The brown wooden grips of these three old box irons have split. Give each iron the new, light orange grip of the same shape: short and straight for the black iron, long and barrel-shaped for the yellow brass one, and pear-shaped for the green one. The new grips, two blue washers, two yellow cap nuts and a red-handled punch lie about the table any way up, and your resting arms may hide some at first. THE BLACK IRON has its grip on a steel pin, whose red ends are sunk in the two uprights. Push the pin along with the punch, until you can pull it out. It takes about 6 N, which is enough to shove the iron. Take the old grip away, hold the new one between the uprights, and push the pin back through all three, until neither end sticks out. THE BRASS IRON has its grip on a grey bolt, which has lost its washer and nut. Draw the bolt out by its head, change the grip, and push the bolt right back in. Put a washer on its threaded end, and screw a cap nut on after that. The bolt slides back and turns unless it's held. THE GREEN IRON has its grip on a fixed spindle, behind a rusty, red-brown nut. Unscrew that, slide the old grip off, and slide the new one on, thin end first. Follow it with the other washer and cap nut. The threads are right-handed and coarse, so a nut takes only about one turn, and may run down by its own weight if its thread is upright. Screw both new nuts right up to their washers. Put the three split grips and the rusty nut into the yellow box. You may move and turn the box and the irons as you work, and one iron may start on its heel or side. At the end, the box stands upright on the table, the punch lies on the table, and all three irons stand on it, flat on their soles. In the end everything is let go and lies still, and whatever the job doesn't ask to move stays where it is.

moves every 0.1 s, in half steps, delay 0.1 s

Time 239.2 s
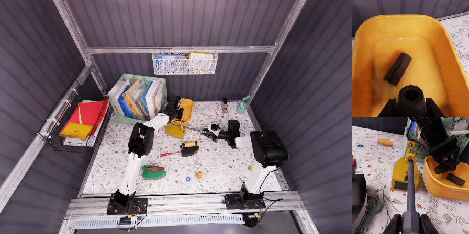C551 R547693372410525534528473592021 L508700422534565568593488465034

L517500507502506494490
L516490509504506493490
L516488509504506493490
L517488507504506493490
L519488508504506493490
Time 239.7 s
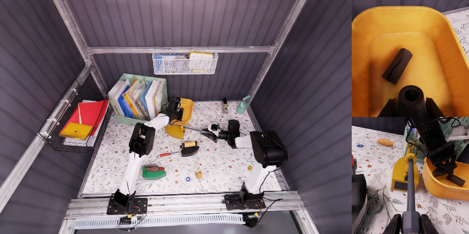C551 R547693372410525534527473592021 L508702422534566567593488465034

L515490507504504495490
L511492505504504495490
L505494504
L503496503
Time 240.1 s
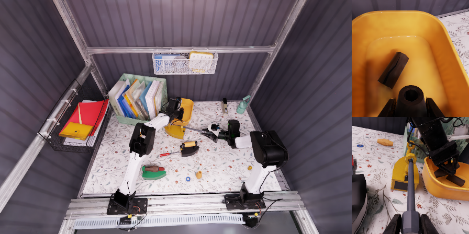C551 R547693372410525534527473592021 L510701423537564567592486463034

hold
hold
hold
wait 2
L500500500500498500514
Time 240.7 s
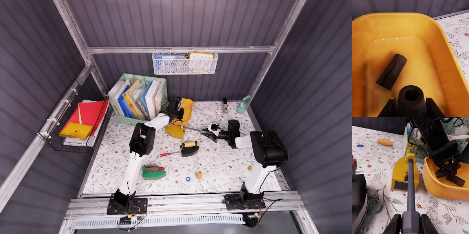C551 R547693372410525534527473592021 L510701423538564567591486462034

L500500500500498500513
L498500499500498500510
hold
hold
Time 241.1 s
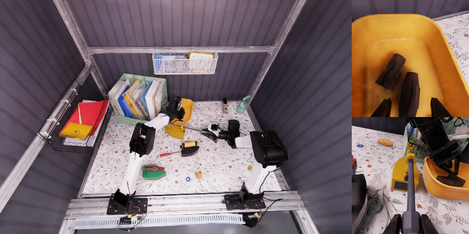C551 R547693372410525534527473592021 L511700423538563567591486462046

hold
L498492499
L498480499502500499500
L500452500507500498500
L500422500512500495500
L506378500521502492514
L511334497531502487514
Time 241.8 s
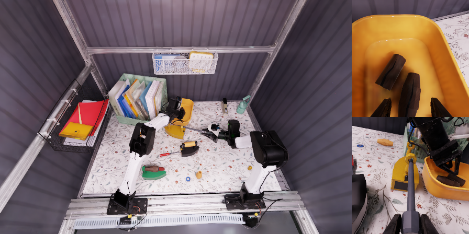C551 R547693372410525534527473592021 L511700424538563568591486462049

L523298467545508484508
L534288437555516483500
L529330392555522490500
L519372368554524495500
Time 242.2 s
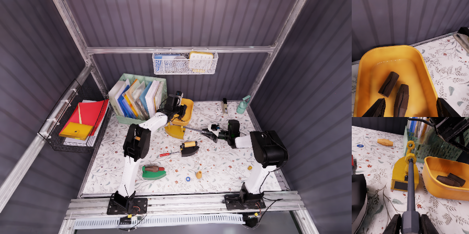C551 R547693372410525534527473592021 L513677418544548576589487456060

L470454357533520510500
L427508363518514522500
L387542384496506532500
L360560403480500538500
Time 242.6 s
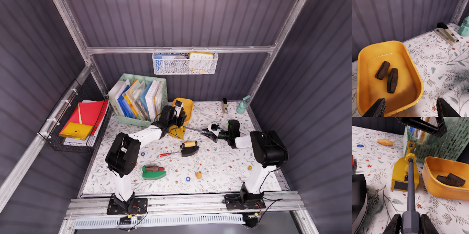C551 R547693372410525534527473592021 L508676393549544575584498446060

L342558427466492538500
L334568428453488538500
L334576428443484535500
L333584422436482531500
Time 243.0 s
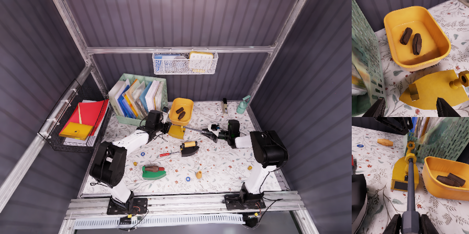C551 R547693372410525534527473592021 L484683386534562571588506453060

L336586421434480524500
L337578423434476518500
L350566436443476510500
L363566442446474505500
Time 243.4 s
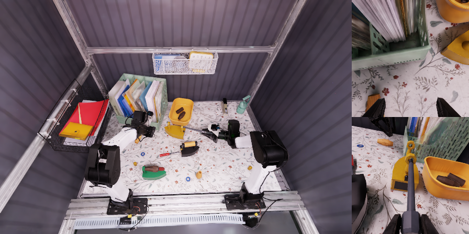C551 R547693372410525534527473592021 L455695379515583554594505467060

L397562446454480501500
L423550449463484499500
L464526462476494497500
L485512473484498497500
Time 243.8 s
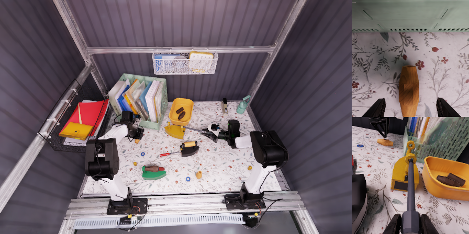C551 R547693372410525534527473592021 L437704375506592539598501480060

L498504479490502497500
L501504482490502497500
L501504482492502498500
L502504480492502498500
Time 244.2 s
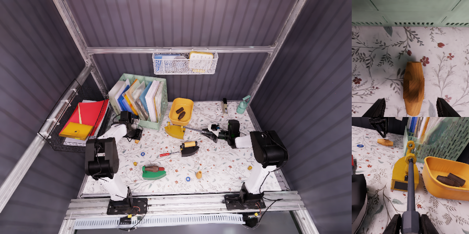C551 R547693372410525534527473592021 L435705375506593537598501481060

L501504482492502498500
L501504482492502498500
L503502484493502496500
L502500488
L502498492
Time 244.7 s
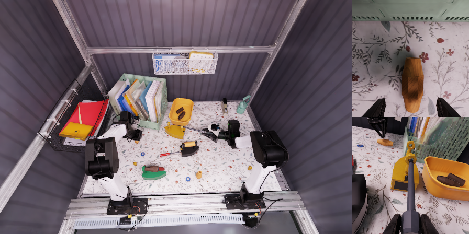C551 R547693372410525534527473592021 L435706373507594534598500481060

L502498499
hold
L501496502
L499496502
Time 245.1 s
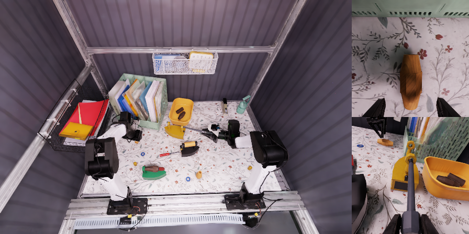C551 R547693372410525534527473592021 L435706372508594533598498480060

L499496502
L499496502
L499496502
L499496502
L499496502
L499496502
L503504511504500501500
L504512522508500502500
L506534527506502502500
L508558530
L507574519496500501500
L509574511
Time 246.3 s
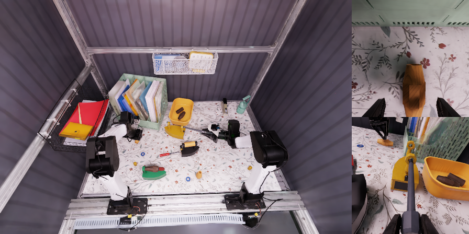C551 R547693372410525534527473592021 L435709376508593536598499480060

L509554505
L509538499
L506530494
L507530490494500500500
